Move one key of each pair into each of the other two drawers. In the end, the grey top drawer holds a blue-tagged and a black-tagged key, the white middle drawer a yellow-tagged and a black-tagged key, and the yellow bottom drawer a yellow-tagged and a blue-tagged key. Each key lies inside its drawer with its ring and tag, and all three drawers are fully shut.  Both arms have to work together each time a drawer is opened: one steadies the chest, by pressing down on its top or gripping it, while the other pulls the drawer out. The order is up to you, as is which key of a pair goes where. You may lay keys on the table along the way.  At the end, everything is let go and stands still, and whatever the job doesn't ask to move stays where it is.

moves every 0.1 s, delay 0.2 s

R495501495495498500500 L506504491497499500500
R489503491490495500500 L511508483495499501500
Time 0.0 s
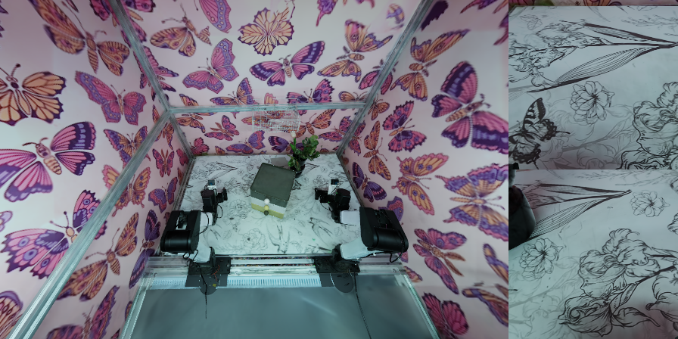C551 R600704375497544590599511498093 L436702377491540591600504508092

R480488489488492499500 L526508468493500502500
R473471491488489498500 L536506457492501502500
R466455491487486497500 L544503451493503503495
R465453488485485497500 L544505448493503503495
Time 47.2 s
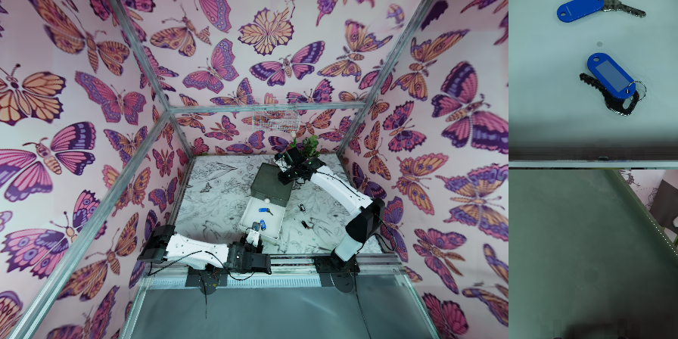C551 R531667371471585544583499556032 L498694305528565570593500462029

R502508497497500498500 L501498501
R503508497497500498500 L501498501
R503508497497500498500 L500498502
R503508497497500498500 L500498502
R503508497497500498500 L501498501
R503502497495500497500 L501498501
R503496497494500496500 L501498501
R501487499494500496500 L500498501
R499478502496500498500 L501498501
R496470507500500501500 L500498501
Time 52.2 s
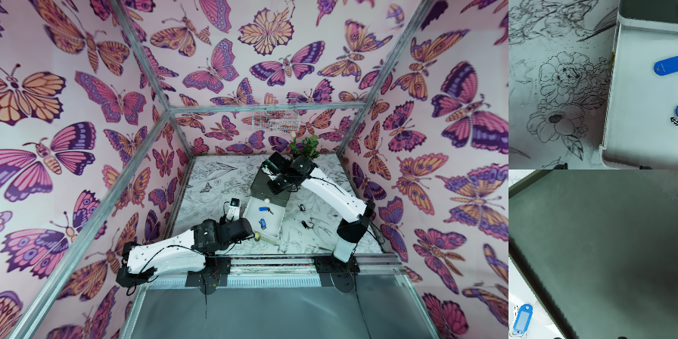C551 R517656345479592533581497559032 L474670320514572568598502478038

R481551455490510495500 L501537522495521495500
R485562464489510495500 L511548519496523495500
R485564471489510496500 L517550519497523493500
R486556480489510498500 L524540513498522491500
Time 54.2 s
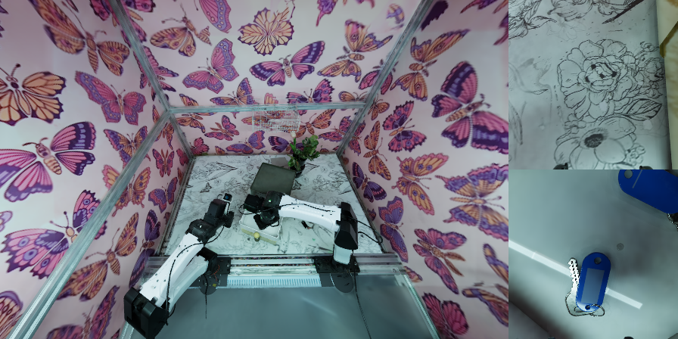C551 R507689318495599511588500547038 L463691334521577560594502465038

hold
hold
hold
hold
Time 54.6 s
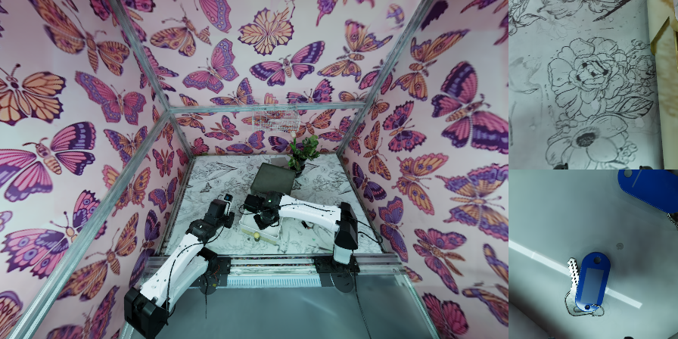C551 R507689318495599511588499547038 L464692333523577559593500463038

R494507508501500501500
R489514515502499502500
R489522516
R492526515501500501500
R496521509
R498516506501499500500
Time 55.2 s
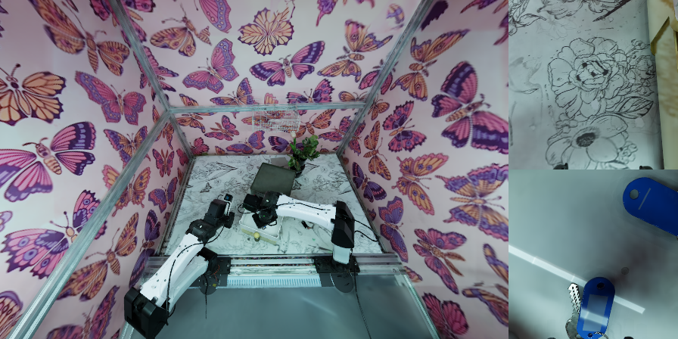C551 R505694321494599511589500546038 L464692333523577559593500463038

R498508504
R498503504
R498501504
R500501503
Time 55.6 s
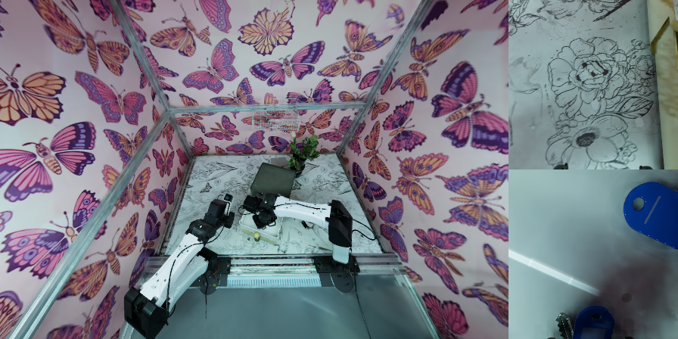C551 R506699322495599511589499545038 L464692333523577559593500463038

R500501502
R500501502
R500500502
hold
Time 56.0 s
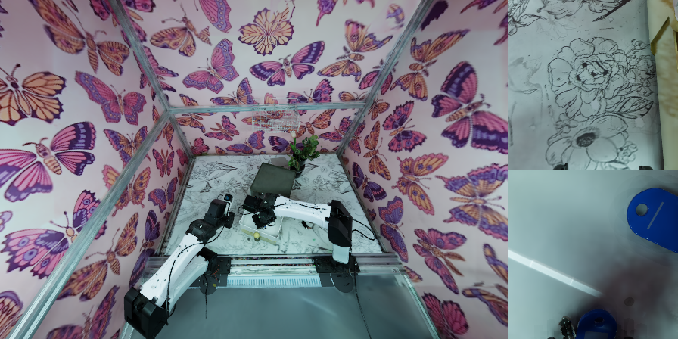C551 R505699322494599511589500546038 L464692333523577559593500463038

hold
hold
hold
hold
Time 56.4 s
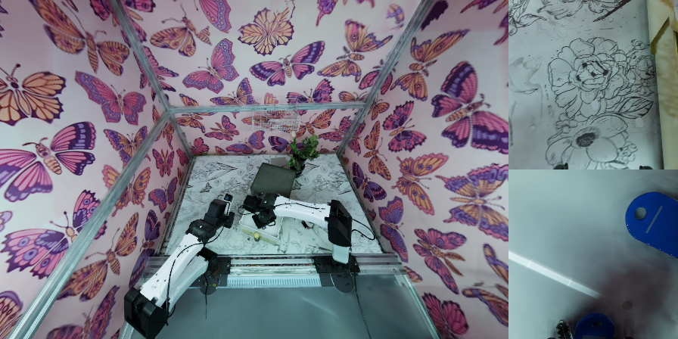C551 R505699323495599512589499546038 L464692333523577559593500463038

R498501501
R497504501500500502500
R498506501
R499507500
R502509499500500501495
R503509498500501500495
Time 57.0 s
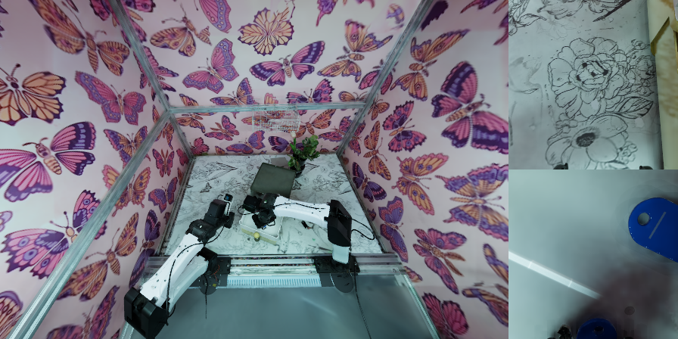C551 R505700323494599512588499547038 L464692333523577559593500463038

R505510497499501499491
R507510495498501498491
R507509494497500498491
R506508493496500498491
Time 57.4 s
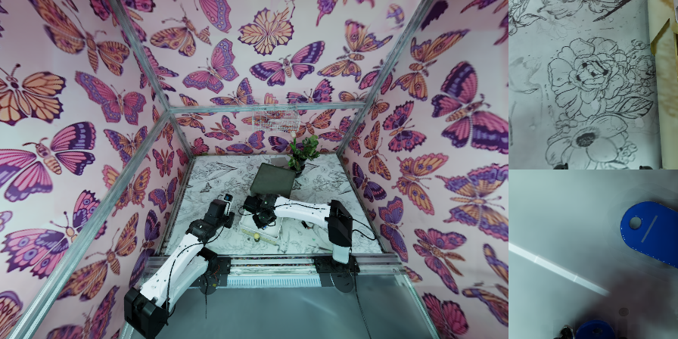C551 R506700324495599514588498547030 L464692333523577559593500463038

R504503494496501498491
R502498495496501498491
R500492494497500497491
R500487491498499497495
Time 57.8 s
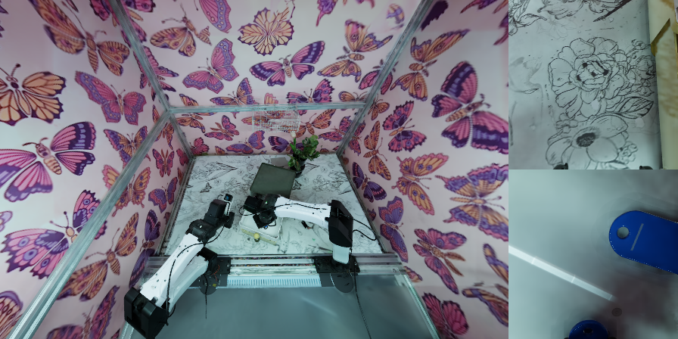C551 R506700324495599514589498546020 L464692333523577559593500464038

R503475493502495496495
R506460496507492497495
R511445499512489499506 L501501498499502501500
R518436500514488501500 L502502496498503501500
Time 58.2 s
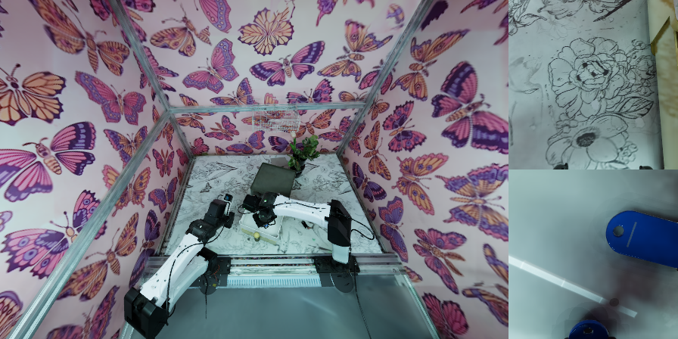C551 R506697324498599514588495547020 L464692333523577559593500464038

R532437499513491506500 L506494498499510503500
R539441498511493511500 L510485500500516504500
R556460496508497512500 L519465505505529507500
R566477496505499511500 L527447511509538509500
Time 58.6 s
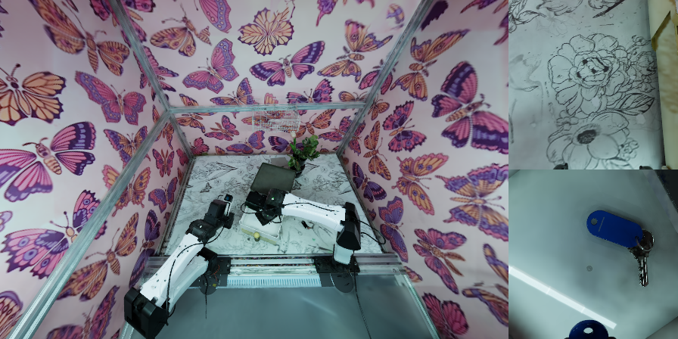C551 R511682324494597525583491555020 L464692332523578558592501461038

R571491500503501511500 L538446514514544511495
R569496502502501513500 L547452512516547511495
R565505505501500512500 L558474506516549513491
R562512508501499511500 L567487502516551513491
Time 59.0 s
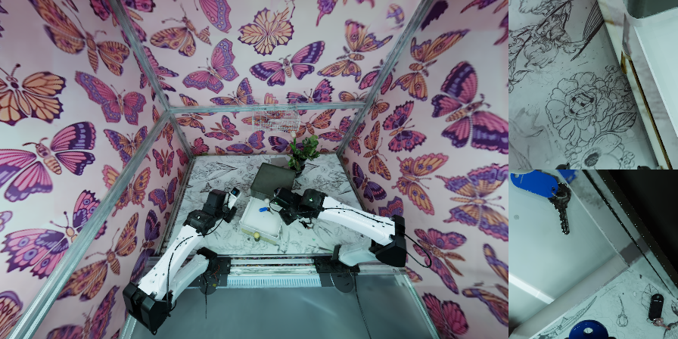C551 R536676324488595530585494553020 L471678337535576555575513435034

R554525512498497506500 L573502505520550512491
R548536516496495503500 L575510510523549510491
R541546519493492499500 L566515514525539504491
R537551521493491498500 L557519516526529498491
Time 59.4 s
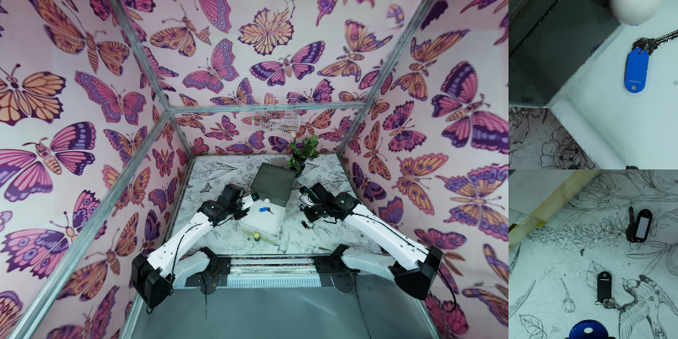C551 R562682328487595530590499543020 L491679337547577542532530410022

R531551520494490497500 L543516517522519493493
R528550520495491497500 L537509520519513490494
R518541517498492499500 L531499525516509489495
R511534514500493500500 L527496525513507489495
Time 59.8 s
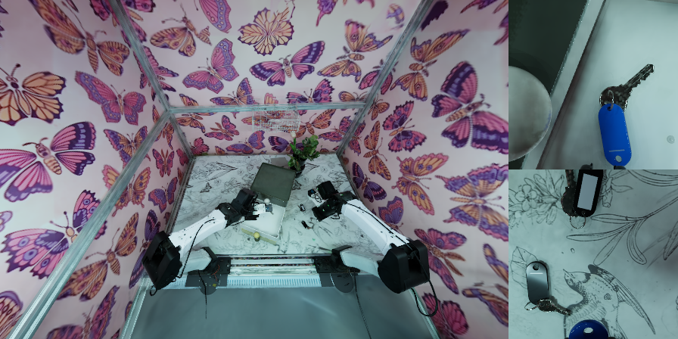C551 R579701332494599516590498543020 L504690339556573540505546411009

R503525510502495502500 L521497520509505492500
R498520508503497503500 L515500514506503495500
R496515503502498503500 L509501508503502497500
R495513499500499503500 L505501504501502498500
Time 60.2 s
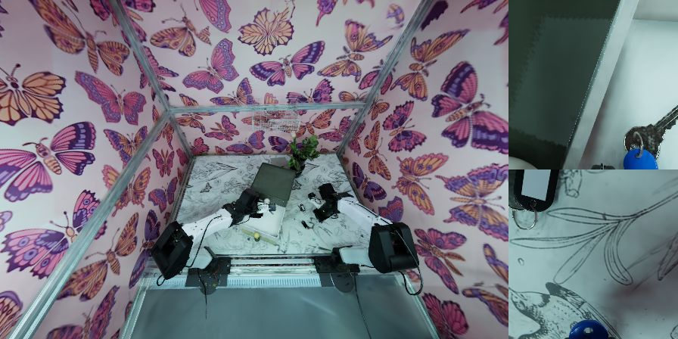C551 R584713334497599510588498547020 L511693344562565544504553416000

R495507499500499503500 L503501502
R495503499501499503500 L503501502
R495500499501499503500 L503501502
R495500499501500503500 L503501502
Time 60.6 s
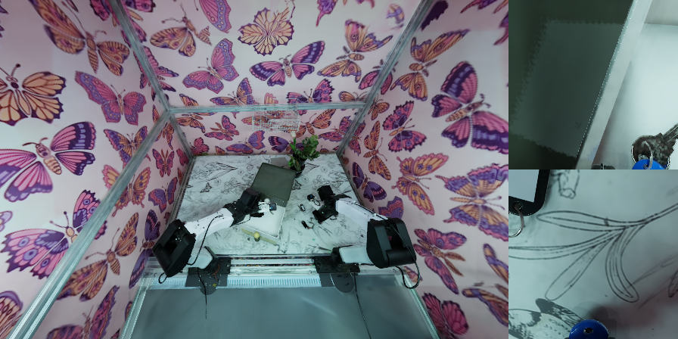C551 R584717335497599510588498547020 L512693345562564545504554416000

R495499499501500503500 L503501502
R496499498501500503500 L503500501
R496499498500500503500 L502500500
R496498499501500503500 L502499500
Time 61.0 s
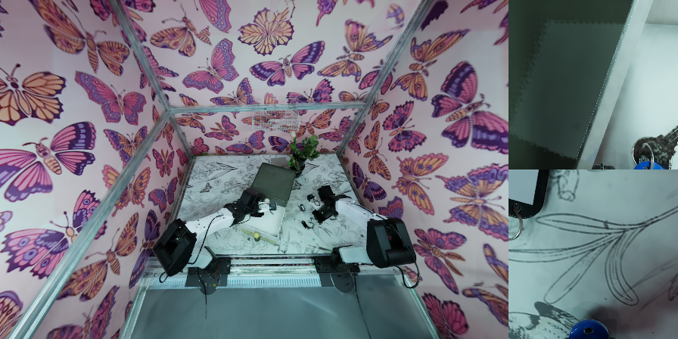C551 R584717335497599510588498548020 L512693346563564544504554416000

R497497501
R498498500
hold
hold
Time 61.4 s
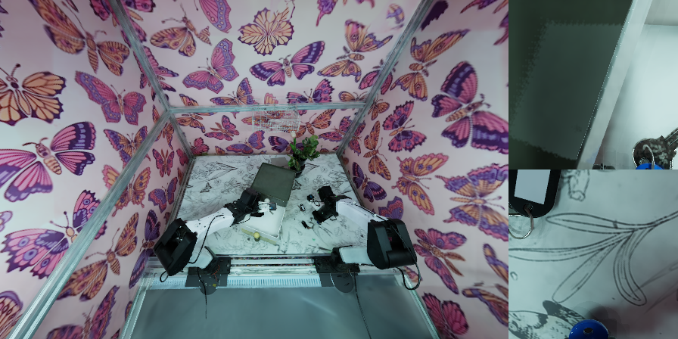C551 R583717334494599511588500548020 L512693346563564544503554416000

hold
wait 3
R500502502 L503503502502500499500
R500505504501500500500 L506508504503500498500
R501505501500500500517 L506511502
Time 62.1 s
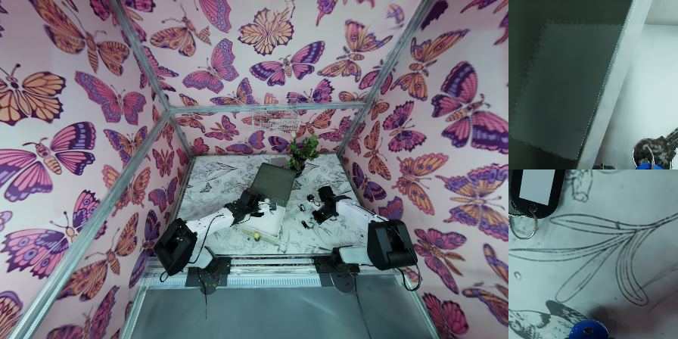C551 R583717334494599511588500548020 L512693346564563544504554416000

R501505498498500500517 L503511501
R501504494497500499511 L500513497499500500500
R501504492495499499500 L498517494496500502500
R500495490494500500500 L498517482490502503500
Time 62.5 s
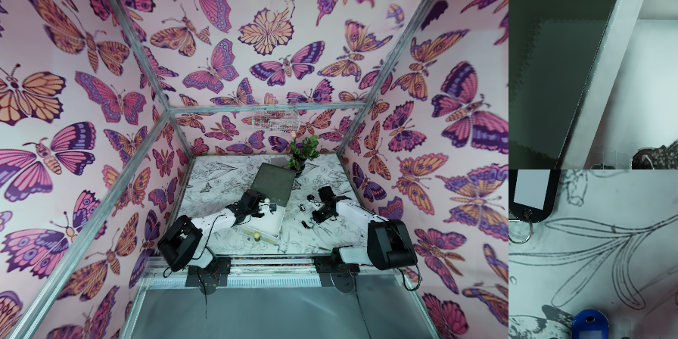C551 R583718335494599512588500547036 L513697347565562545504556417000

R500485489494500500500 L498516471486503503500
R495463494495500501500 L498513460482505503500
R490442502499500502500 L496513452478506504500
R481428512503499504500 L494512454479505505500
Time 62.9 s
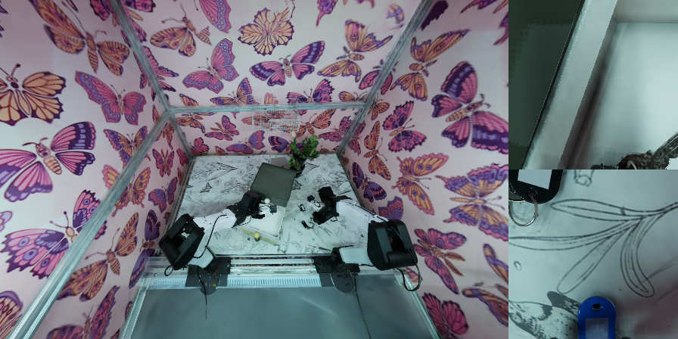C551 R583716332494599508588502547036 L514699344567562541502553415000

R473426514503499505500 L494511459481503505500
R467430514502498506500 L492511470486501506500
R464434515502498506500 L490512478489499506500
R463439517502499506500 L489506485492498507500
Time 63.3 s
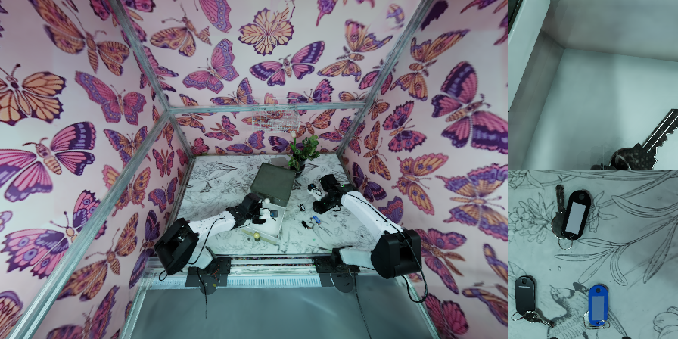C551 R577693340489598518587501549036 L516699334569566528497542409000

R462441519502499505500 L489500487492498507500
R462443523504500505495 L491494489493498507500
R462445526505500504495 L494488492495498506500
R456455532507500504500 L499481494497498503500
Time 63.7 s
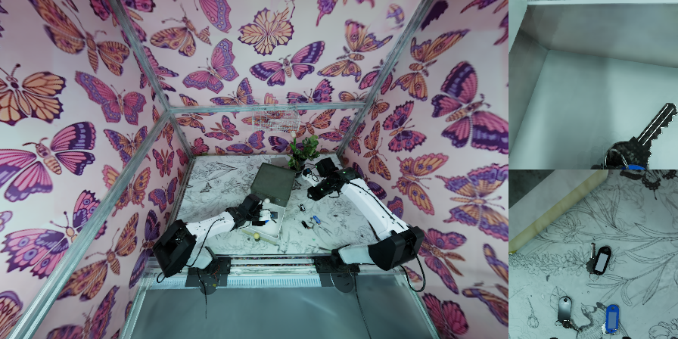C551 R565671349482595525585502552035 L515699332568569525495537407000

R449463538509500504500 L501477496498498502500
R441481540510501503500 L501480498499498501500
R437494543510502503500 L500485499500498500500
R446509538509502502500 L497492499
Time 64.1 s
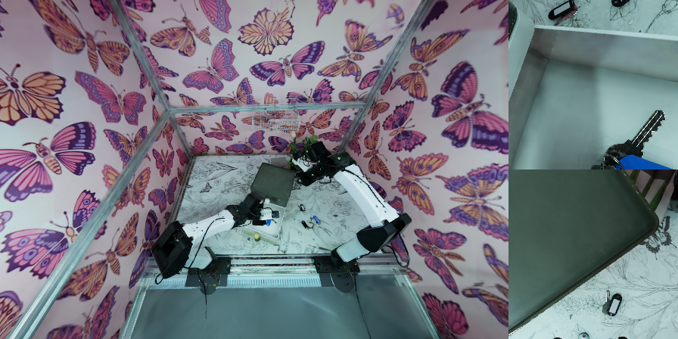C551 R550655359474590534583503556032 L516694330567571522494535407000

R456516535508502502500 L497493498
R473516524507502501500 L497494498
R483516516505502501500 L496494498
R490515510503502500500 L496494498
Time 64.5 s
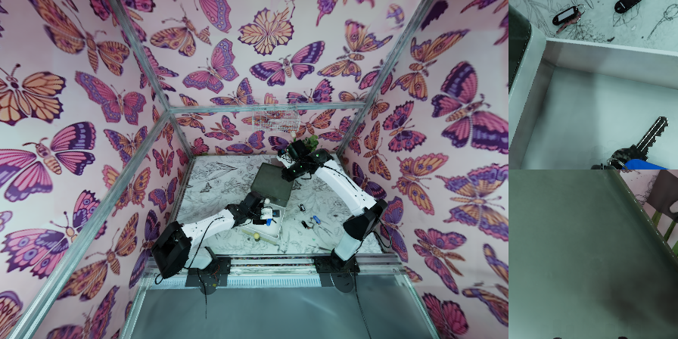C551 R534659368472588537582502558032 L517693331568570522494535407000

R493512509503501500500 L497494498
R494507508504501500500 L497495499
R494507507504501500500 L498497500
R495505507504501500500 L499498501
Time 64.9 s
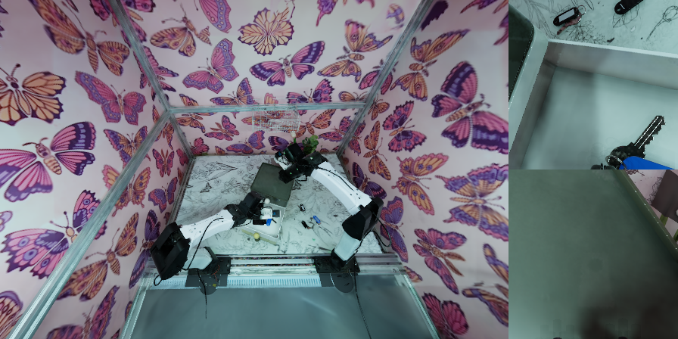C551 R532664369472588538582502557032 L516692330568570523495535407000

R495504506504501501500 L500498501
R496503505504501501500 L500498501
R498505502503501500500
R500508499
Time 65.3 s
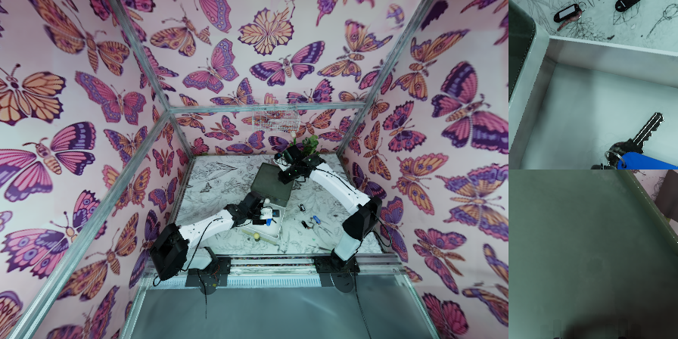C551 R531667370471588539582502557032 L516692330566571523496535406000

R502511497500501498500
R501511497499501497500
R502511497498501496500
R502511497498501496500
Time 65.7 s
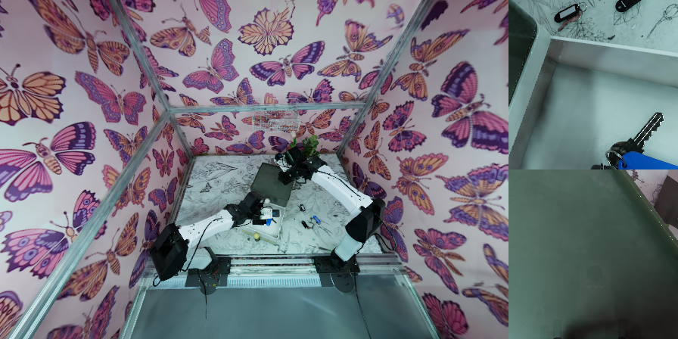C551 R531667370470586541582502557032 L516692330566571523496535406000

R501511497498501496500
R501511497498501496500
R501511497498501496500
R502510497497501497500
R502510497497501497500
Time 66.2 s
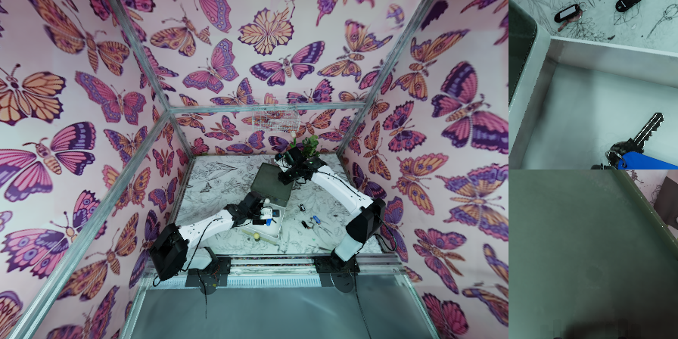C551 R531667370470586542582501557032 L516692330566571523496535406000

R501510497497500498500
R502510497497500498500
R502510497497500498500
R501509497497499497500
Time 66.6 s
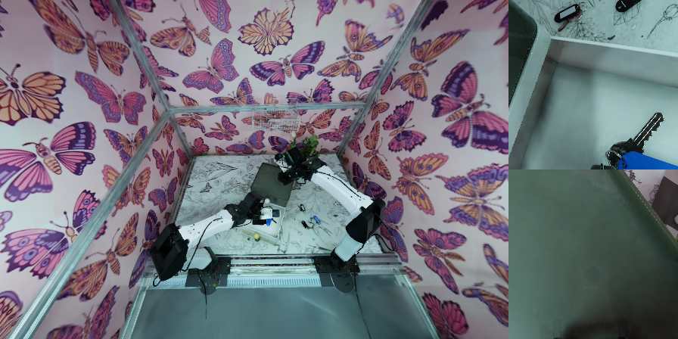C551 R531667370471586543583500556032 L516692330566571523496535406000

R501509497497499497500
R501509498497499497500
R501509498497500498500
R501509498497499498500
R501509498497499498500
R501509498497499498500
R501508498497499498500
R501508498497499498500
R501508498497499498500
R501508498497499498500
R501508498497499498500
R501508498497499498500 L496497499495493504500
R501508498497499498500 L492494498491487509500
R501508498497499498500 L491485494486476510505
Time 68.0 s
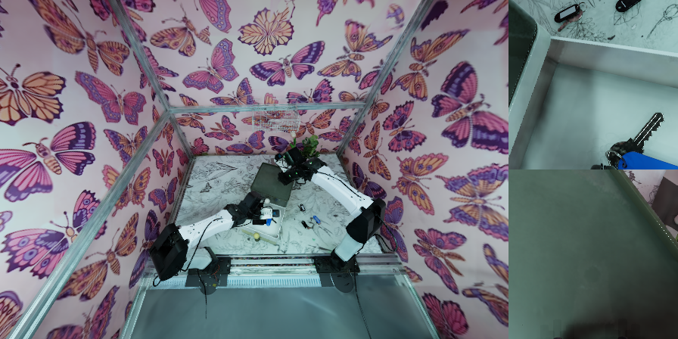C551 R531667370471586543583500556032 L516691330566571523496535406000

R501508498497499498500 L489483490482467511505
R501508498497499498500 L485492485480458509519
R501508498497499498500 L480501485480452507519
R501508498497499498500 L476511486480447506528
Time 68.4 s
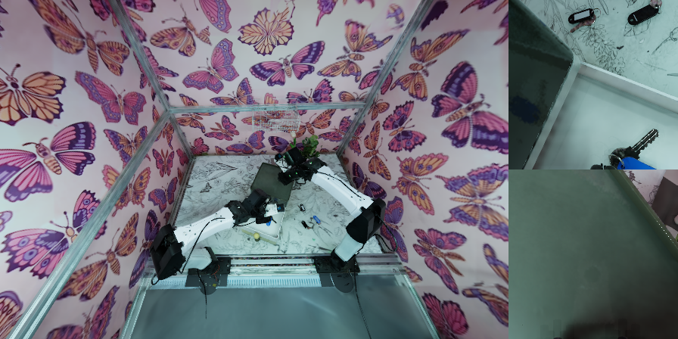C551 R531667370471586543583500556032 L518682328560575528511526404004

R501508498497499498500 L474514490482444504519
R501508498497499498500 L475514493485445503511
R501508498497499498500 L476519494486446502500
R501508498497499498500 L478523495489454503500
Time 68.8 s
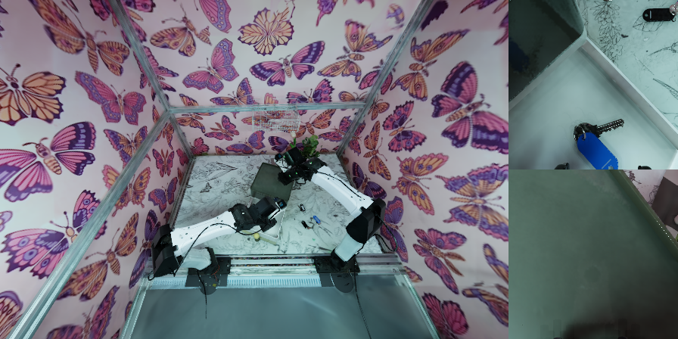C551 R531667370471586543583500556032 L516680322546581536550509414037

R501508498497499498500 L479524495492461504500
R501508498497499498500 L483520497495471504500
R501508498497499498500 L487516498497479504500
R501508498497499498500 L489512501499486504500
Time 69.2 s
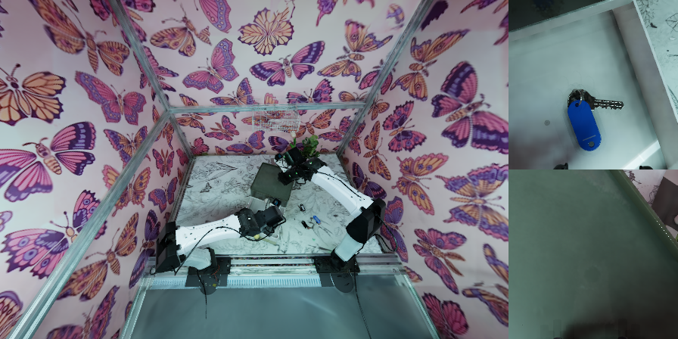C551 R531667370471586543583500556032 L514684318532586540579499439038

R501508498497499498500 L490510502500491505500
R501508498497499498500 L490510503501494506500
R501508498497499498500 L490510503501496506500
R501508498497499498500 L490510503501496507500
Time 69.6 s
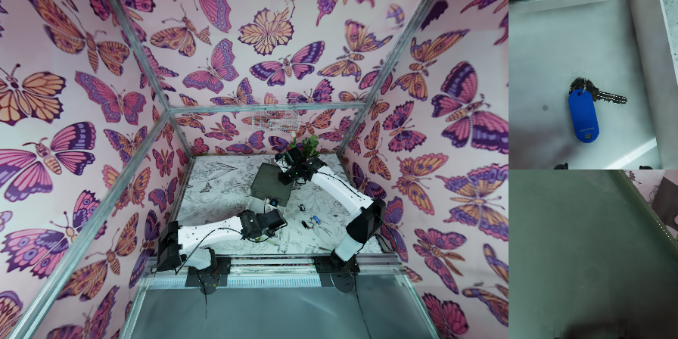C551 R531667370471586543583500556032 L513685317530586541586495448038

R501508498497499498500 L490510503501497507500
R501508498497499498500 L491509503501497507500
R501508498497499498500 L494506502501499505500
R501508498497499498500 L496503501
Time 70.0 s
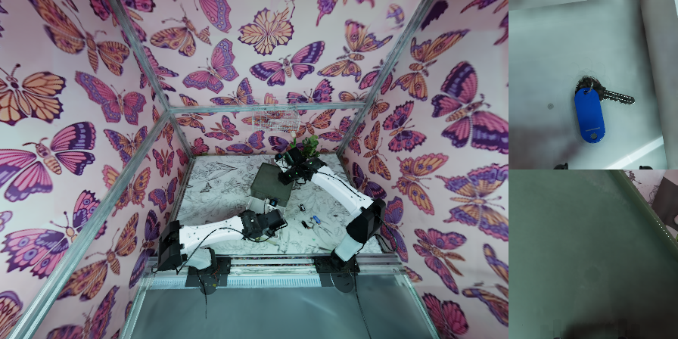C551 R531667370471586543583500556032 L512686318526587542587498451038

R501508498497499498500
R501508498497499498500
R501508498497499498500
R501508498497499498500
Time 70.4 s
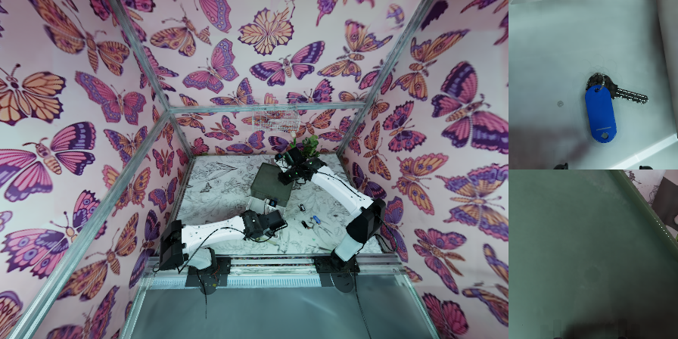C551 R531667370471586543583500556032 L511687318523587543587501452038

R501508498497499498500 L508504507500501498500
R501508498497499498500 L515508516500501496500
R501508498497499498500 L516517518500501496500
R501508498497499498500 L514524518500500497500
R501508498497499498500 L507524511500501498500
R501508498497499498500 L502523506499501500500
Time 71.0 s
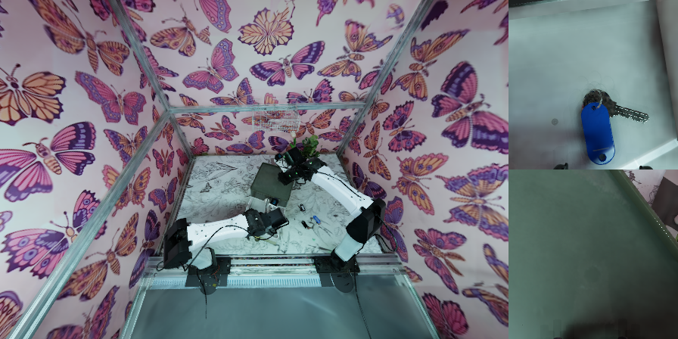C551 R531667370471586543583500556032 L513690321523587544588501452038

R501509498497499498500 L501514504
R501508498497499498500 L502507503
R501508498497499498500 L502505502
R501508498497499498500 L501505502
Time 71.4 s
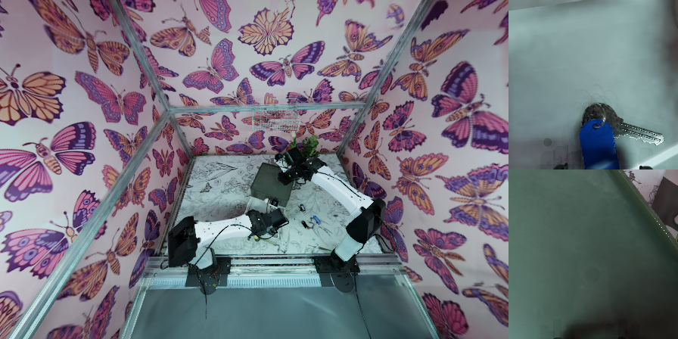C551 R531667370471586543583500556032 L514696323522587544588502452038

R501508498497499498500 L500505501
R501508498497499498500 L499505501
R501508498497499498500 L499505501
R501508498497499498500 L500503500
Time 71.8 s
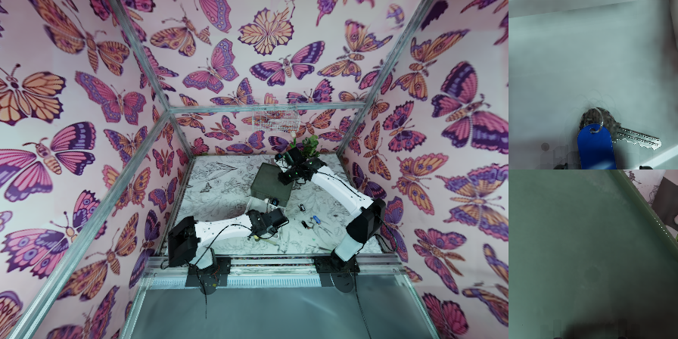C551 R531667370471586543583500556032 L514696323523587544588501452038

R501508498497499498500
R501508498497499498500
R501508498497499498500
R501508498497499498500
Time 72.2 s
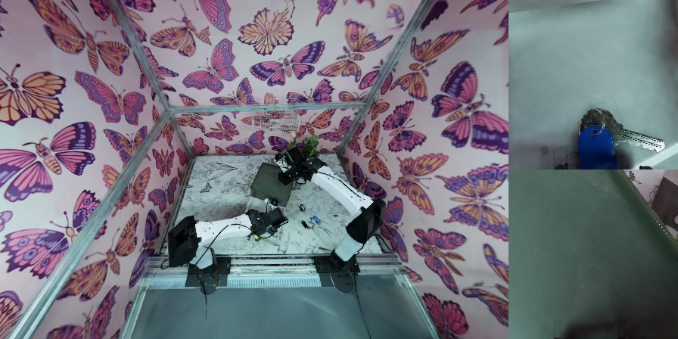C551 R531667370471586543583500556032 L514697324523587543587501451038

R501508498497499498500
R501509498497499498500 L500503500
R501508498497499498500 L502505501501499499500
R501508498497499498500 L501508500
R501508498497499498500 L500508500
R501508498497499498500 L500506500501499499495
R501508498497499498500 L498506499500499499495
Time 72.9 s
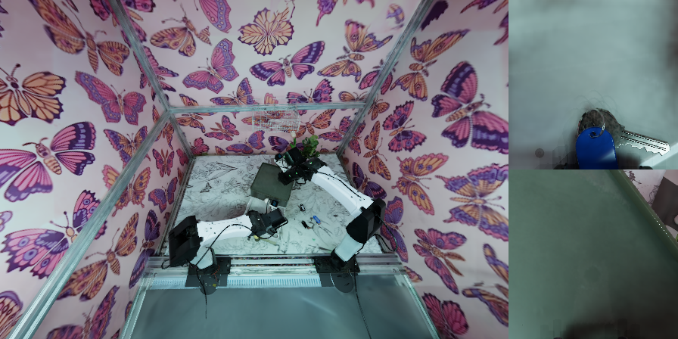C551 R531667370471586543583500556032 L514699324524587543587500451038

R501508498497499498500 L495508496499500501491
R501508498497499498500 L492510493497500502491
R501508498497499498500 L490509491496501504491
R501508498497499498500 L490509490495501505491
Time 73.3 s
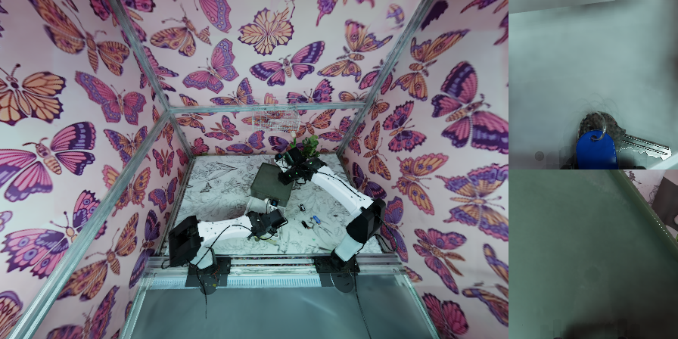C551 R531667370471586543583500556032 L515699325525585547588501453029

R501508498497499498500 L492503491495501505491
R501508498497499498500 L493498492495500505491
R501508498497499498500 L492491490494501505491
R501508498497499498500 L491485488494501505495
